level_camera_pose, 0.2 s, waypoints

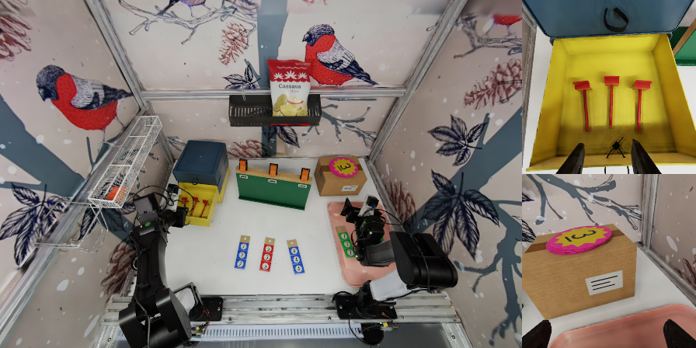R 410 772 482, 19 15 97, 97 9 -21, 96. L -315 716 420, 10 68 73, 99 3 -16, 37. Camera 899, -1 77 64, 100 1 0
R602693370519515597597509479096 L421679355510568573599503484037

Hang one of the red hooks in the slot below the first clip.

L422676366511566574599501485036
